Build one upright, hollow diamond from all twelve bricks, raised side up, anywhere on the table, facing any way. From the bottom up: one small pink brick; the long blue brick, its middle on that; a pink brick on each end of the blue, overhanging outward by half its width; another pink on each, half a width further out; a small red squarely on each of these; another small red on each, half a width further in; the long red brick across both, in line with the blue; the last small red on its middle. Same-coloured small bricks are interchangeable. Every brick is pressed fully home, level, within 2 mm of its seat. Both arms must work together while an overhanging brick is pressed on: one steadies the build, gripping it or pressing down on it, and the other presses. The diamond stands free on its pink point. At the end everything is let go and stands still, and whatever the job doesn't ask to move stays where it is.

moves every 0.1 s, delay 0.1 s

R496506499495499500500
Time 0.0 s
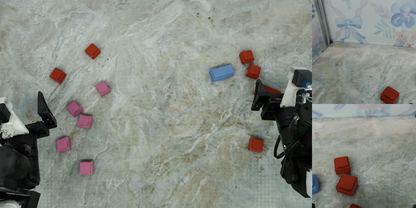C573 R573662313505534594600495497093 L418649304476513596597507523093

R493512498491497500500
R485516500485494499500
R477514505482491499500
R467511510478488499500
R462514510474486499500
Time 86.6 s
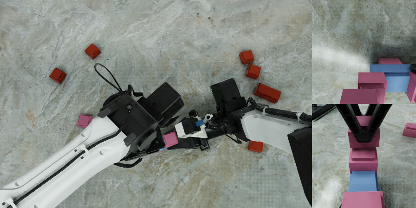C573 R504676278407524472471497596031 L488665278501600500597499524031

L499501499
L499501499
hold
hold
L499501499
L499501499
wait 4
L500502500
L501504501
L501504501
L501502501
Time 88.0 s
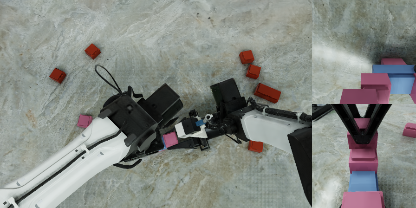C573 R504676278407524472471497596031 L488666278501600499597500524031

L501502501
L500502500
L500502500
L500502500
hold
hold
L501502500
L501503500
L501502500
L501502500
L501502500
L501502500
L501502500
L501502500
L501502500
L501502500
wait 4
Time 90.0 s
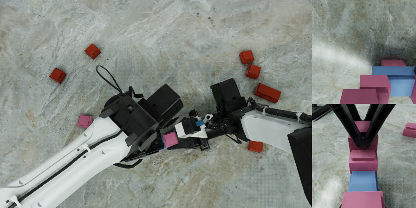C573 R504676278407524472471497596031 L488667278500600499597500524031

L500498500
L501498500
L503500500500500498490
L505502501
L505502501
L507503502501501497490
L509504503501501496490
L510505503501501496490
L511505503501501496490
L511505503501501496490
L511505503501501496490
L510505503501501496490
L510505503501501496490
L510505503501501496490
L510505503501501496490
L510505503501501496490
L510505503501501496490
L505503502501500498490
R500500501 L500500500500500500490
R500500501500500500540
R500500500500500500540
R500500500500500501540
R499496499499499503512
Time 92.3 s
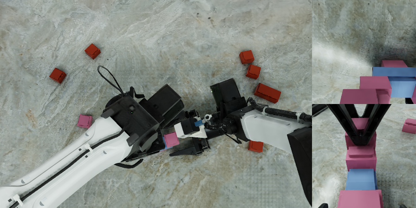C573 R504677279407527473472497596070 L488668278501600499597500524031

R499495498499499503507
R499495498499499503500
R499494499500499503500
R499494499500499503500
R499495499500499503500
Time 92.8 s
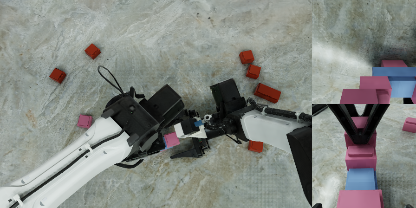C573 R504678278407526473471497596079 L489668278501600499597499524031

R502495497499499502500
R506495496
R512493496499498500500 L498497499
R518489497 L497494498499501501490
R523484503 L498489498499506501490
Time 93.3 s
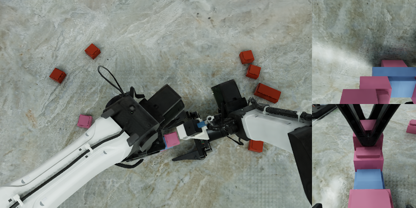C573 R506677277407524471470499595079 L489668278501600499597499524031

R525480505 L499484498499512501490
R529480506501502499500 L502480500500525501490
R532481505500505497500 L505479502500536500490
R537484502500510495506 L508483503500550500490
R539481503502513493506 L510487504500560500490
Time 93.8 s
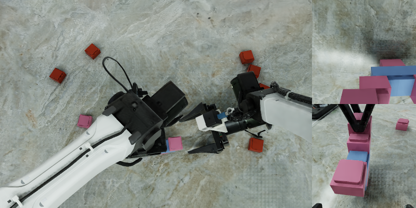C573 R517672281406525476475500597080 L491664278501600498600499502031

R540482499503515491507 L511491503500566500490
R539486498501516490500 L512491503500568500490
R533492498500515490505 L512491503500569500490
R528495499500513491500 L512490504501570500490
R520497500501509492500 L512490504501570499490
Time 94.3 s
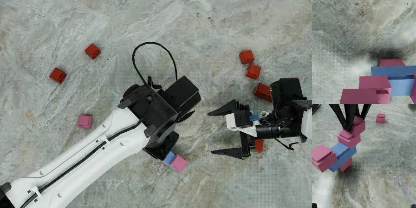C573 R532665281405530496495499600090 L498664277500600496573498432031

R516497501501507494500 L511490504501571500490
R510499501501504495500 L512490505501570500490
R507500501501503495500 L512490505501570500490
R504500500501502495500 L511491505501570500490
R504500500501501496500 L510491505500571500490
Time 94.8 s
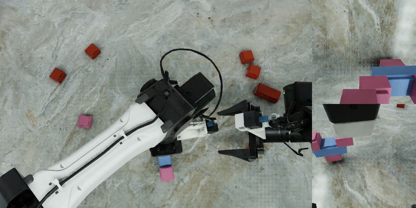C573 R536665281405532502502499600090 L504664276499600497500497400031

R504499501502501496500 L510491504500571500490
R504499501502501496500 L510491504501570501490
R503499501501501496500 L510491503501568501490
R502499500 L510491503501567501490
L509493503501558500490
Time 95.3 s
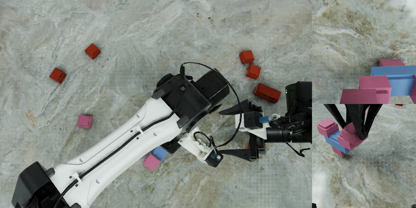C573 R536664282406535504503497600090 L507664277498600499427498432031

L507495503501549500490
L504498502501535501490
L503500502501524501490
L500501501501514501490
L499502501501507500490
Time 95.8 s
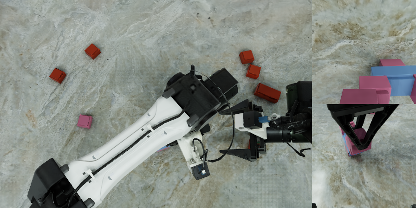C573 R537664282407537504503498600090 L509666279498600500403498475031

L498501501501504500490
L497502500
L497499500
L496498500
L494497499
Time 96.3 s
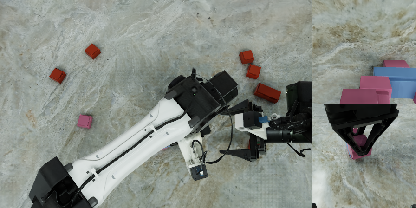C573 R537664282407537504503498600090 L510668279499600501403499478031

L492496499
L491494498
L493491500
L493491500
L494491499
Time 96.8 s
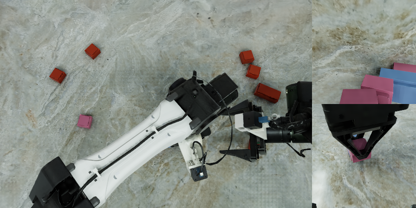C573 R537664281407537504503498600090 L510669279499600500402499479031

L495492499
L497492499
L498492500
L499492501
L501494501
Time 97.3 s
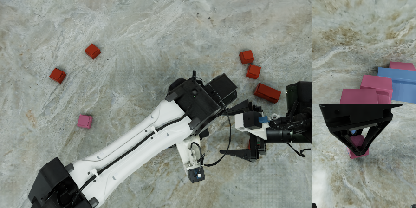C573 R537664281407537504503498600090 L509668278497600500402497480031

L501497502
L501500502
L501501501
L501501501
L501501501
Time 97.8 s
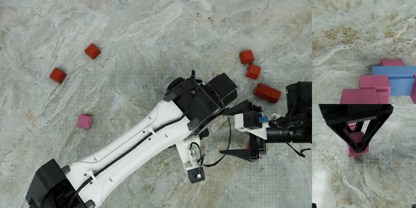C573 R537664281407537504503498600090 L509667278497600500402498480031

L501501502
L501501501
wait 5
L500499500
hold
L500499500500500500526
L500499500500500500526
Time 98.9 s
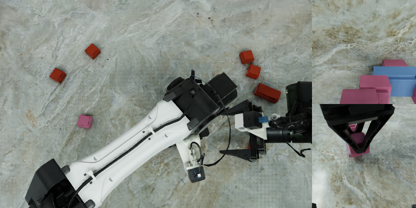C573 R537664281407537504503498600090 L509667278498600501402498480033

L500499499500500500522
hold
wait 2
L501493500501500499500
L501488500502500497500
L500475501504497494500
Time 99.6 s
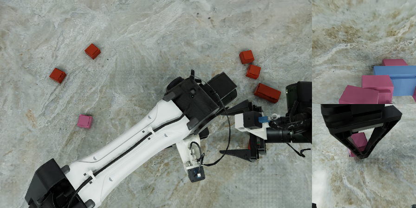C573 R537664281407537504503498600090 L509667278498600501402499479055

L500465502506494492500
L495464505507484490500
L489469508506474490500
L477487511503460493500
L472500515501450494500
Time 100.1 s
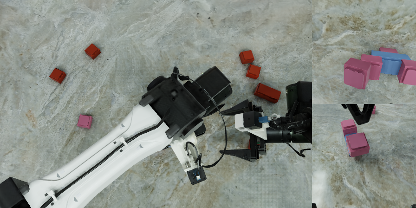C573 R537664281407536504503498600090 L506654278506599508407509465055

L466511516499444496500
L465515517499441496500
R493500500501497502500 L464514517499439496500
R486499500501493504500 L465512517500439496500
R471500501500487506500 L465511517500439496500
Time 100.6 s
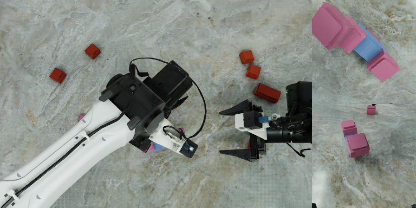C573 R536664281407536503503498600090 L491658281501600507450506414055

R459501503500482508500 L465512516500439496500
R452504504500479508500 L464512516500439496505
R451505504501480508500 L464513516500439497505
R460509504501484507500 L464512516500440497500
R468512503501488505500 L464513516500441497500
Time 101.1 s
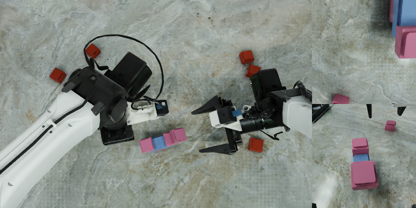C573 R518666282406527479478497597090 L474663287498600503530503405059

R480514502500493503500 L465513514500443497500
R487515501500496501500 L467512514500445497500
R492513501 L471511513500451497500
R493512501 L474510512500455497500
R495510500 L478509510500462497500
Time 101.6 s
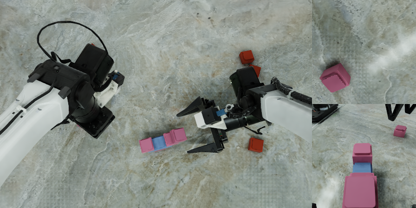C573 R514669282407525474472496596090 L459668293498600498583501444059

R496510499 L481509509501467498500
R496509498 L486508509501474498500
R497509498 L490508508501480499500
R497509497497499500500 L494508507501486499500
R497509497497499500500 L496510505501491500500
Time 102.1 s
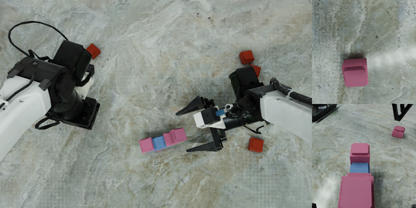C573 R514669283407525474472495596090 L451669296500600497596499473059

R497508497 L498510503501495500500
R498504499 L499508504
L500506504
L500505505
L500505504
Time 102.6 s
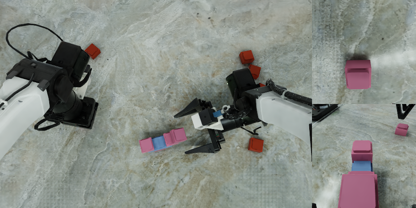C573 R513671282407524473472497596090 L451671295500600497597499476059

L499505504
L499505503
L499504502
L499504501
L500503500
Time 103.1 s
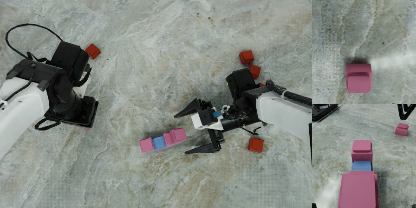C573 R513671282407524473472497596090 L451671296501600499597499477059

L500503500
L500503499
L500503499
L500503499
L500503499
L500502499
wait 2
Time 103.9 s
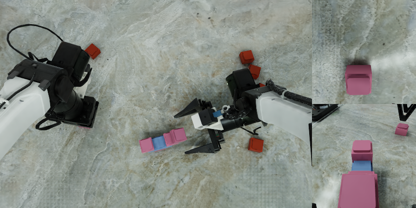C573 R513671282407524473472497596090 L451672296501600498597499477059

hold
R497501502 L500503501
R494502503501501500500 L501506503
R490504502502501500494 L501511503501500500500
R486506499502501500494 L501514504
R485507496501501500492 L500515503
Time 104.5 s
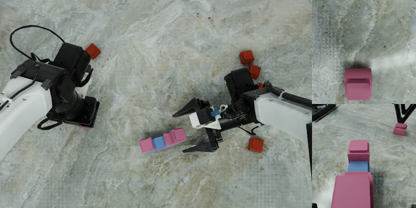C573 R511673282407524474472498596086 L451675297501600498597499477059

R486505498 L500514504
R488502500503501500495 L500513504
R489501501503501500500 L500511504
R491501500503500500500 L500509504
R492502500503500499500 L499508503
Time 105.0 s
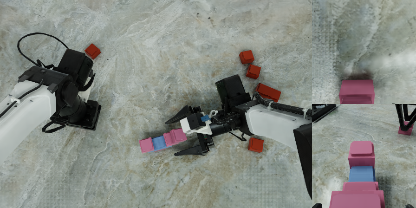C573 R506675280406523473472499596080 L451680296501600497597499477059

R494502499503500499500 L499506503500500500500
R495503497 L499505502
R497503497 L499503502
R498502499 L499500503
R499501501503501499500 L499499503
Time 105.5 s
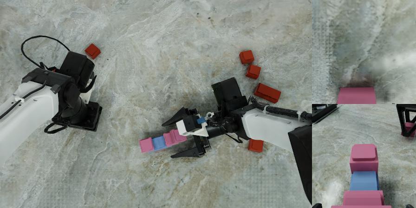C573 R505676279407523473472500596080 L451682296500600497597499477059

R500501501503501498500 L499499503
R500501500502501498500 L499499502
R500501501502500498500
R500501501503500498500
hold
